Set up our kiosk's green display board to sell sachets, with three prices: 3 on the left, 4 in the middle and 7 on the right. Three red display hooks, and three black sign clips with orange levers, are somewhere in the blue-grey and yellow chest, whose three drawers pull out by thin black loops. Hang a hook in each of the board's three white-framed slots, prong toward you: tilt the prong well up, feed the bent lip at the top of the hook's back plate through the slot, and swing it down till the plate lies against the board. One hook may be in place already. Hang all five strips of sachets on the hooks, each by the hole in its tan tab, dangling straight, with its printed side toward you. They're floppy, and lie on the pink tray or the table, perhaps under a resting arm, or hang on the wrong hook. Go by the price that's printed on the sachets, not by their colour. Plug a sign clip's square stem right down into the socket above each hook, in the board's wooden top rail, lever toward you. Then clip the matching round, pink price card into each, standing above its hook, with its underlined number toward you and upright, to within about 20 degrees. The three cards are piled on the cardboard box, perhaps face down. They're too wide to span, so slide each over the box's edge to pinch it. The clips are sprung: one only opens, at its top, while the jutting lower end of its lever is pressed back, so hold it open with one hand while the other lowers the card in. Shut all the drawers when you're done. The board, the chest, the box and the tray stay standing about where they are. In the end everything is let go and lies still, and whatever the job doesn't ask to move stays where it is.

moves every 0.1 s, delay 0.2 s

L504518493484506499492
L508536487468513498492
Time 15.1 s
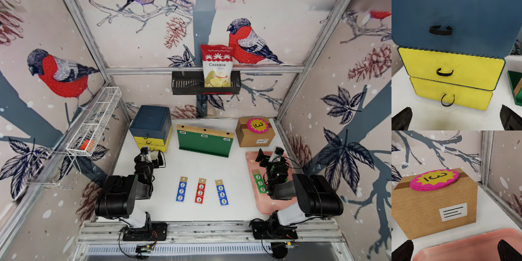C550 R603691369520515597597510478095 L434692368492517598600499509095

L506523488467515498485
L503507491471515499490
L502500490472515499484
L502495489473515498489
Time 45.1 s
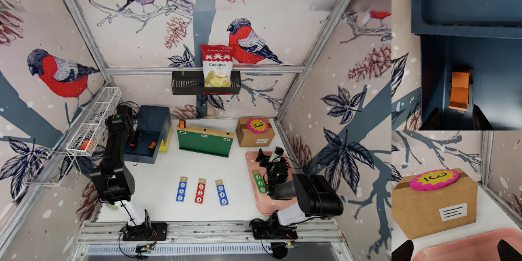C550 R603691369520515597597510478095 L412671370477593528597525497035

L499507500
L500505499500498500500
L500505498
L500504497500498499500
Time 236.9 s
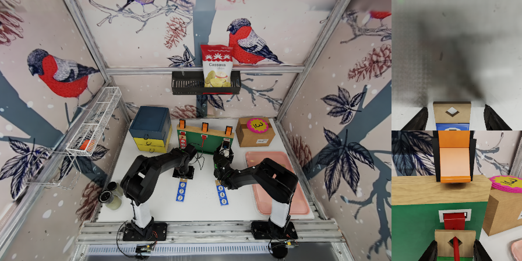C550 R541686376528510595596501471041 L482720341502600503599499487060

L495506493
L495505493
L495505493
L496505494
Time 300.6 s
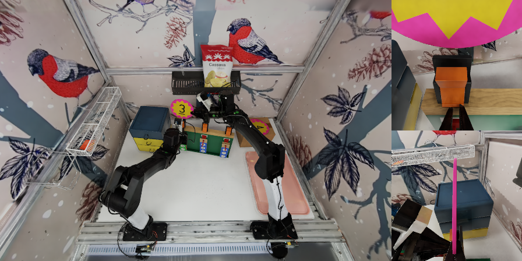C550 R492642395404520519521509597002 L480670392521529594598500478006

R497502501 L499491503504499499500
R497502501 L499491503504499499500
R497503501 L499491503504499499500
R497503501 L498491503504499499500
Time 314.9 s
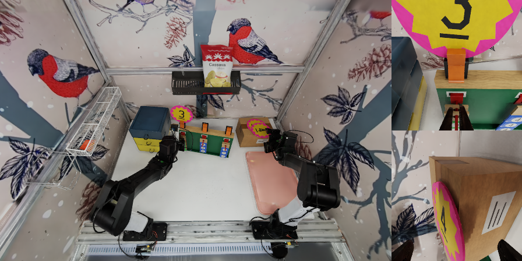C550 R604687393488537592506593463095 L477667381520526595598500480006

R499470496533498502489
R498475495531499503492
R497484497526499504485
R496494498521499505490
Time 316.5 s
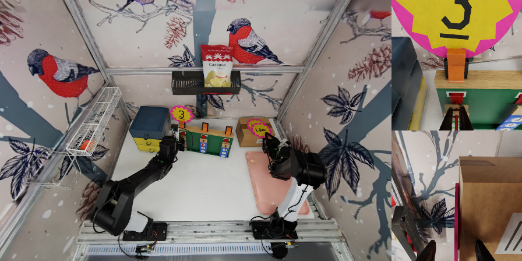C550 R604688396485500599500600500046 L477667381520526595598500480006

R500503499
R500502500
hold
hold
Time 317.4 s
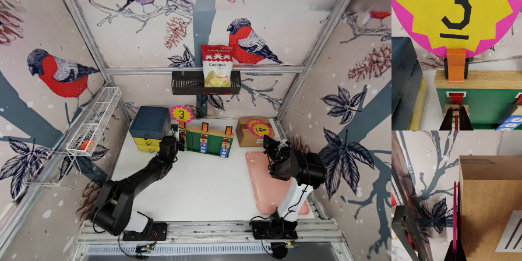C550 R604688395485500599499600500002 L477667381520526595598500480006

hold
hold
hold
hold
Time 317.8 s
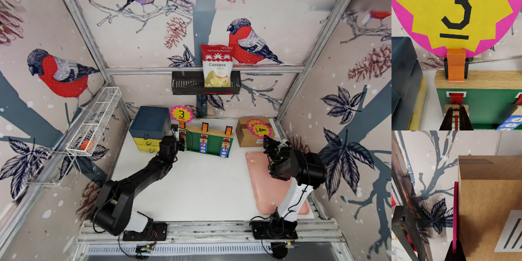C550 R604688395485500599499600500002 L477667381520526595598500480006

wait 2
R499496497495499499499 L508500499501495500500
R497491494490498498499 L516500498501490500500
R483475495495492490499 L536500496500491500500
R469461497502486482499 L547498495500492499500
R451457504508477473499 L550498494500495499500
R436455511512470467499 L548502493499496500500
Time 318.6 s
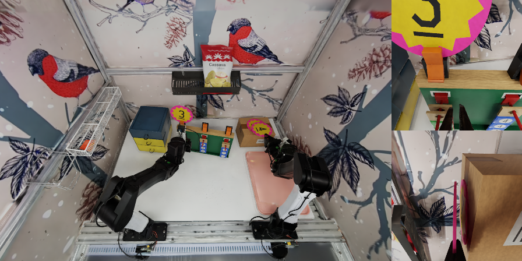C550 R602683394483505598503600495002 L487668379518525595598500482006

R429454513514467464499 L540505494498499501500
R428456511514466464499 L536505495498501501500
R430452509517467465499 L519505497
R431446508519467466499 L506505498
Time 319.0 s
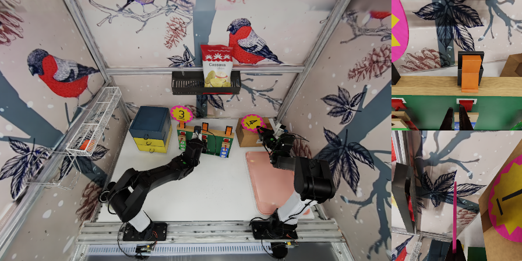C550 R585669398458504591531595510002 L506666377521523595598499479006

R432441500528468468499 L497506499498498502500
R431441493535469471499 L496505499498498502500
R429460482538468474499 L496505500498498502500
R428476475539467476499 L496505500498498502500
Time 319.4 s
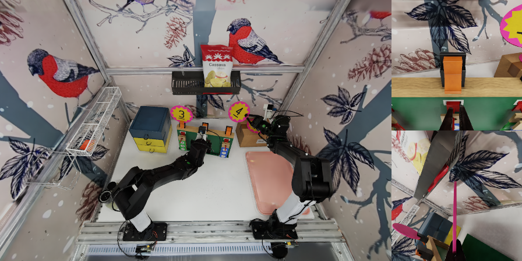C550 R564650402433502574550575543002 L510666377522523595597499478006

R429493473535467478499 L497505500498498501500
R431500473532468479499 L498503500
R438498477528472482499 L499502500
R445496480525475485499
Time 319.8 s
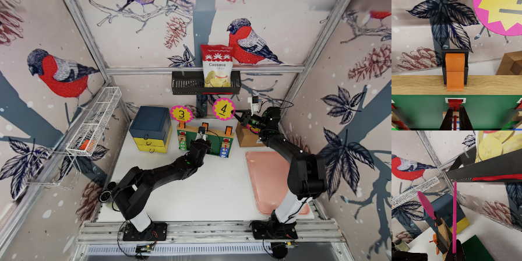C550 R542640395412498548543541580002 L509667377520525595598500479006

R457491487519482490499
R466489493513487495499
R480495498507493497499
R489500500503496499499
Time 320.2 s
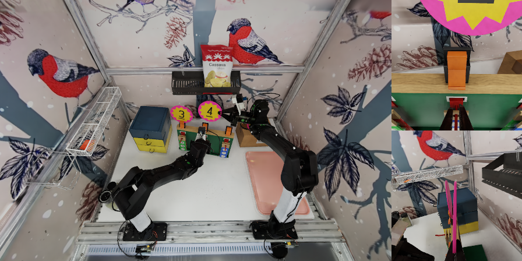C550 R525635390403501526526513596002 L509667377520525595598500480006

R495505502
R496505502
R496505502
R496505502
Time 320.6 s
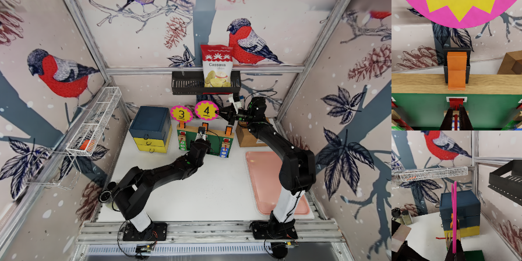C550 R522634389403501523523508597002 L509667377520525595598500480006

R496504502
R497501501
R498497499
R499496499
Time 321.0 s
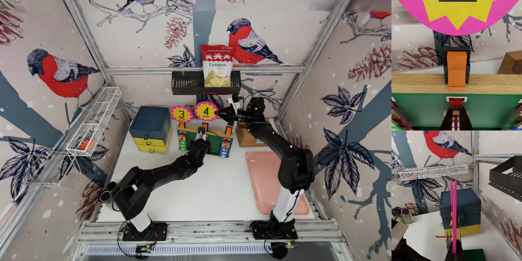C550 R522636390402502522522510597002 L509668377520526595598500480006

R500497499
R500498499
hold
hold
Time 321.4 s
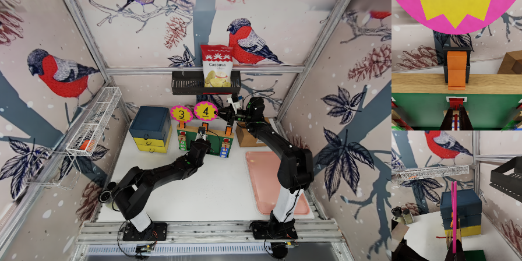C550 R521635390402501521521509597002 L509668377520526595598500480006

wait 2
R502501500 L501499508
R503502500 L502499514
R504504500 L502499518
R504505500 L500500514
R504505500 L499500512
R504506501 L500499510
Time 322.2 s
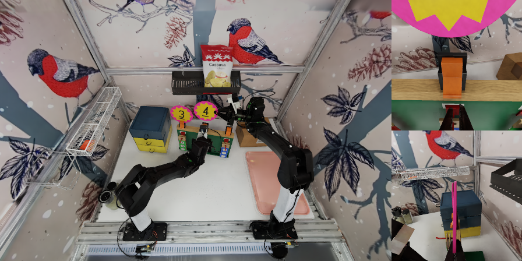C550 R521635389402500521521508597002 L511667380520525595598499480006

R504506501 L500500511
R504506501 L499501511
R504506501 L499502511
R504506500 L499502511
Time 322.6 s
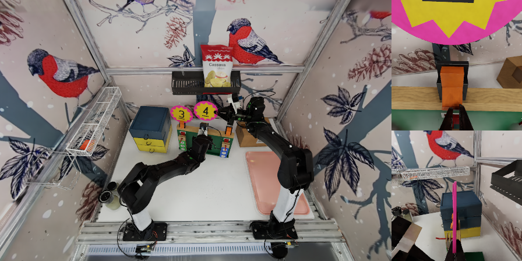C550 R521635389402500521521507598002 L511667383520525595598498480006

R502503500 L499503510
R502500500 L497503508
R502498500 L497501506
R501498500 L497501505
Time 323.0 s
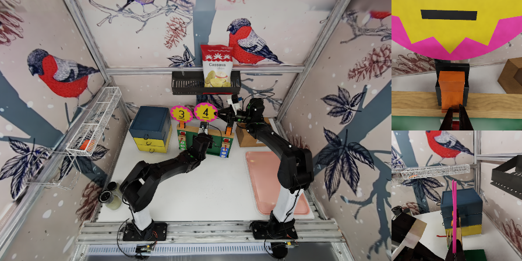C550 R521637389402501521521509597002 L512667385520525595598498480006

R501498499 L497501505
R500498499 L497501505
R500498499 L497500504
R500498499 L497500503
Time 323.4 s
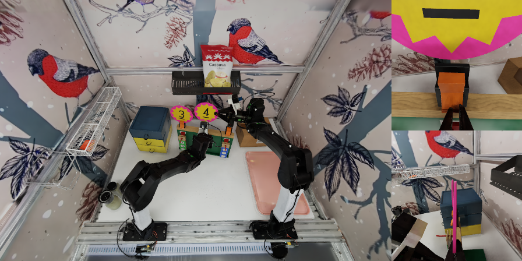C550 R522637389402501521521509597002 L512667385520525595598498480006

R500498499 L497500502
R500498499 L497500502
R500498499 L497500501
R500498499 L497500501
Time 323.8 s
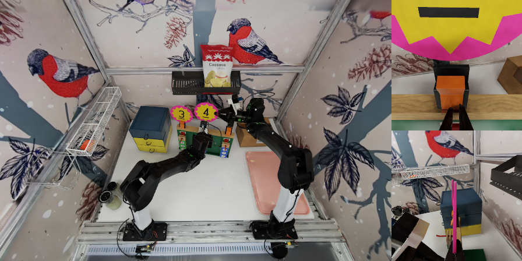C550 R522637389402501521521509597002 L512667386522526594598499478006

R500498499 L497500501
L498500501
L498500501
L498500501
L498500501
L498500501
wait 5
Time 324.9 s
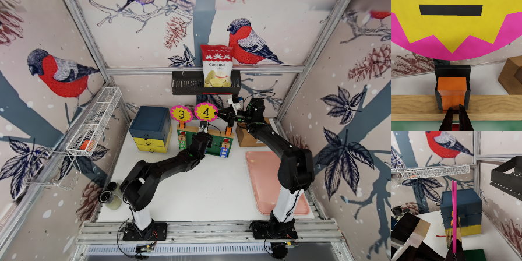C550 R522636389402501521521509597002 L511667386521526594598499478006

hold
R500503501
R500507501
R499509501
R499508501
R499505501
R500503501
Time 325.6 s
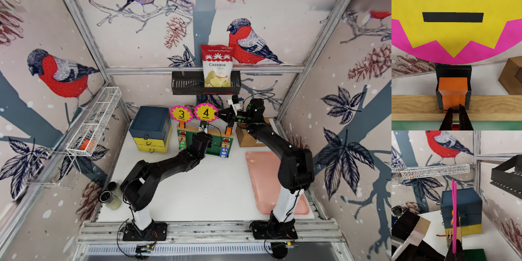C550 R522637389402501521521509597002 L511667386521525594598499479006

R500503501
R500504502
R500503501
R500503501
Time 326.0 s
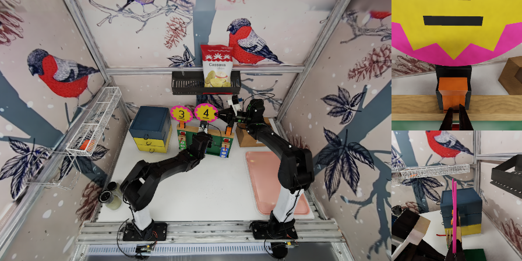C550 R522638389402501521521508597002 L511667386521525594598499479006

R500503501
R500502501
R500502501
R499502501
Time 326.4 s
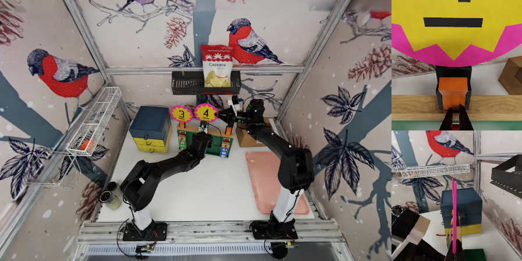C550 R522638389402501521521508597002 L511667386521525594598499479006

R500502501
R500502501
R500502501
R499502501
R500502501
R500502501
R500502501
R499502501
R500502501
R500502501
R500502501
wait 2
R500502501
R500503501
R500505501501500500499
R500507501
R500509502
R499509502
R499510502
R500511501
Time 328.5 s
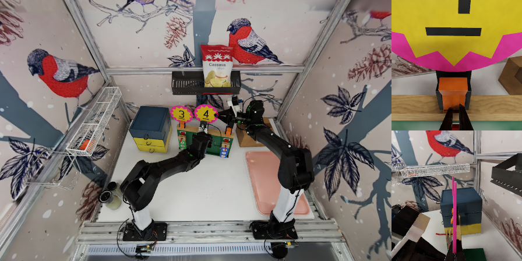C550 R522639389402501521521508597002 L511667386521525594598499479006

R500511501499500500499
R500511501
R500508501
R500506501
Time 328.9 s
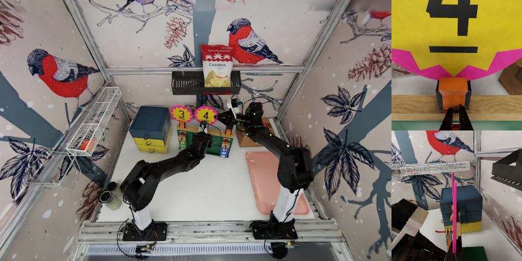C550 R522643389402501521521508597002 L511667386521525594598499479006

R500503501
R500502501
R500502501
R500502501
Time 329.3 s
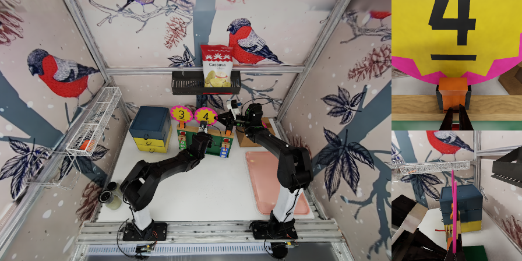C550 R522644389402501521521508597002 L511667386521525594598499479006

R500502501
R500502501
hold
hold
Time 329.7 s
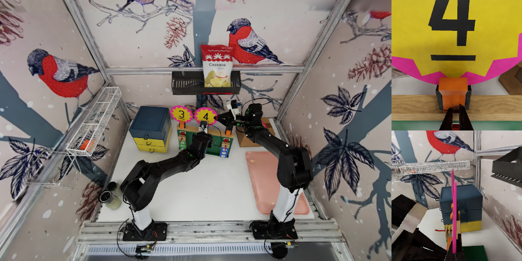C550 R522644389402501521521508597002 L511667386521525594598499479006

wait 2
L498500491500499500500
L496499483501498500500
L494500475
L493500467
R500499501500500499540 L495499464499502500500
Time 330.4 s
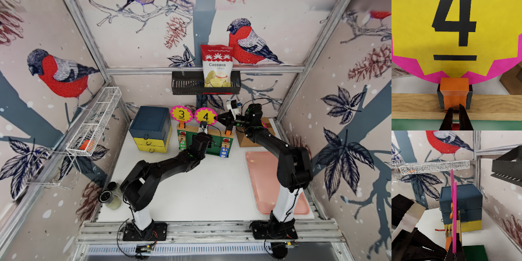C550 R522644389402501521521509597002 L511668385519525595598500481006

R500500501500500499540 L501496463499504499500
R500499501500501499529 L507491470500506497500
R500498501 L508493477500505497500
R500490501498501499500 L507497484499505498500
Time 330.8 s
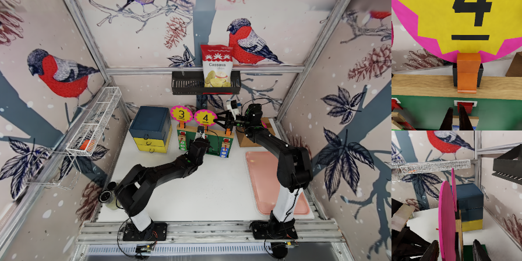C550 R522645389402501520520510597042 L507668378515525596599502483006

R500481500496501499500 L507499485499505498500
R510471501497505501500 L507499485499505498500
R520465501499509502500 L507499485499505498500
R536471504492519507507 L507496487499505498500
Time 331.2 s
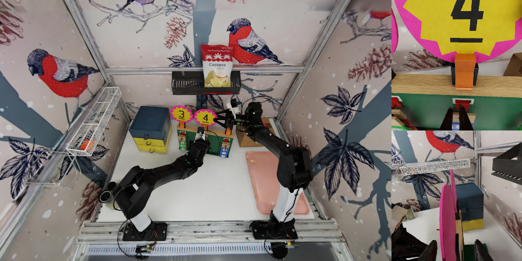C550 R522643389402503520520512597043 L507668378515525596599502484006

R548472505486527511507 L506495492499504498500
R554489506476534516515 L504498496
R555503510469538519512 L502503498
R554518510464540519518 L502506499
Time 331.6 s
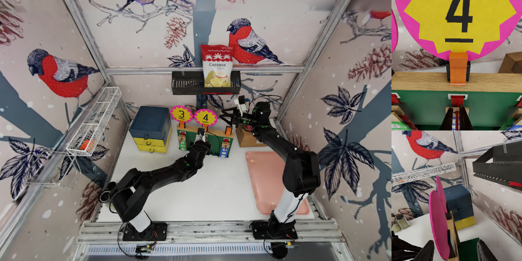C550 R532640392407502538537524590052 L508666374519524595598499481006

R554526509462540518512 L501504500
R555527504462540518519 L500503500
R556529501462541517513
R557531499462541517517
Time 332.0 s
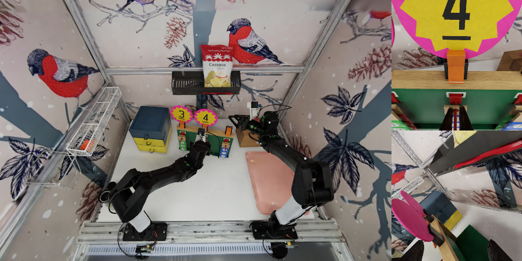C550 R548648394427511567559559555075 L508667374520525595598499479006

R556534497463541517510
R554540495464540517506
R552544492465539516500
R551548490464539516500
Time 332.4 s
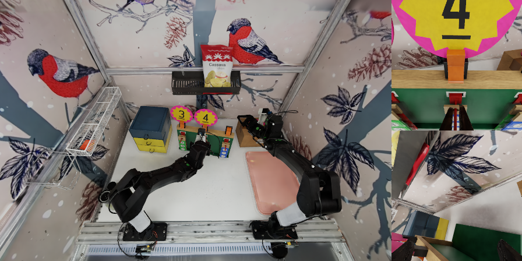C550 R563658396453531583561579505094 L508667374520526595598500479006

R551547489464539515500
R549545491465539515500
R547548492464539515500
R544548494466536514500
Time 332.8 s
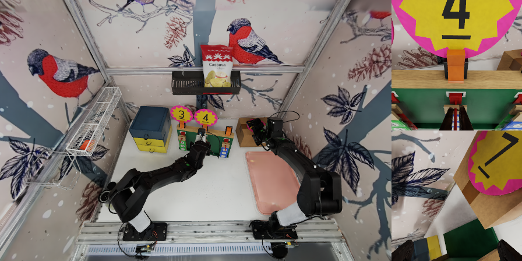C550 R580674394481559578539578451095 L508667374520526595598500479006

R542544497469534512500
R534532508479525509500
R525522518488517505500
R512516523495508502500
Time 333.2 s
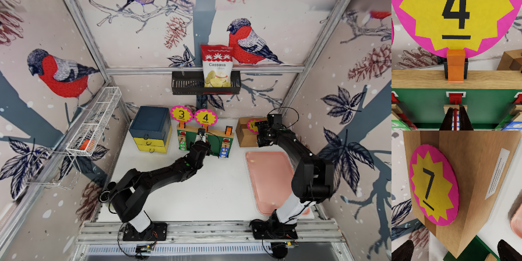C550 R591686396493578562512563423095 L508667374520526595598500479006

R504512524500503500500
R501506515
R500500509
R500495506
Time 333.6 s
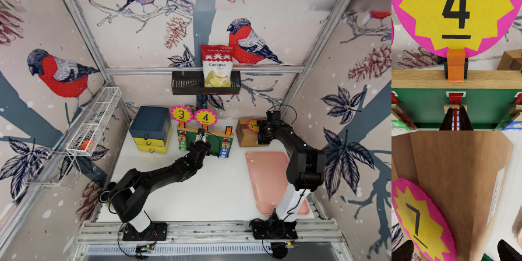C550 R596693402496582556503557418095 L508667374520526595598500479006

R500493506503501499500
R500494505
R500494505
R500495504
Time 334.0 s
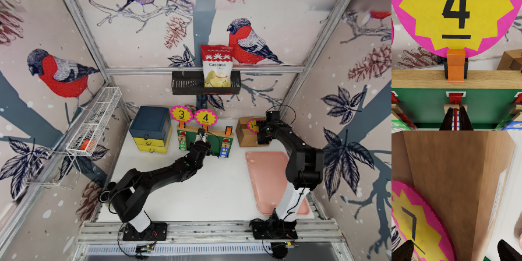C550 R596693403496582557503557418095 L508667374520526595598500479006

R500497503
R499499501
hold
hold
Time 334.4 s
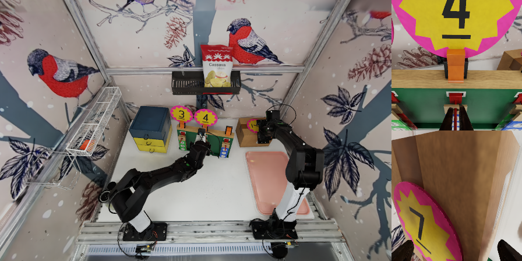C550 R596692404497581558503558419095 L508667374520526595598500479006

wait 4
R502506500
R505511500
R504517500
R504523498
R503522497
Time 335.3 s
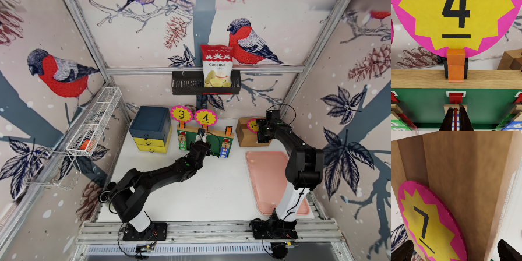C550 R596692405498580560503560420095 L508667374520526595598500479006

R503516497
R503510498
R502508497
R504508490
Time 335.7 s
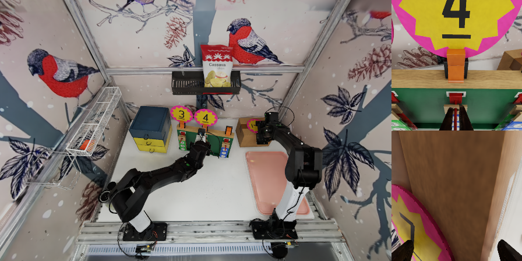C550 R596695405498581559503559419095 L508667374520526595598500479006

R505509483
R506506478
R507504472497500500500
R508504468496500500500
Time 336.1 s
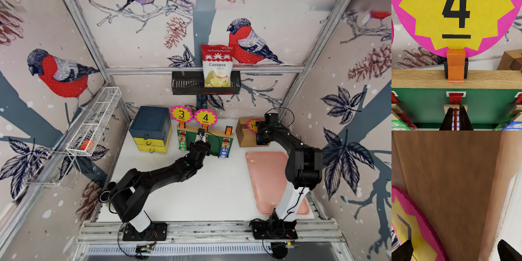C550 R596696405498579561503561421095 L508667374520526595598500479006

R507504468495499500500
R506503469495499500500
R505503469496499501500
R505503468496498501500
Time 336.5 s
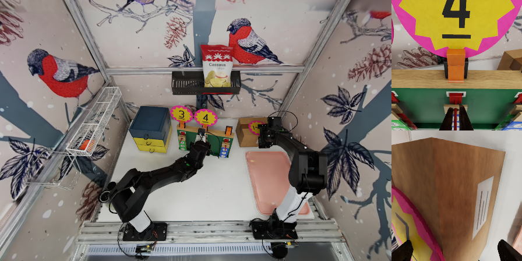C550 R598696399499579561502561421095 L508667374520526595598500479006

R505503468496498501500
R503503475496498501500
R500503482496498501500
R498495487496498501500
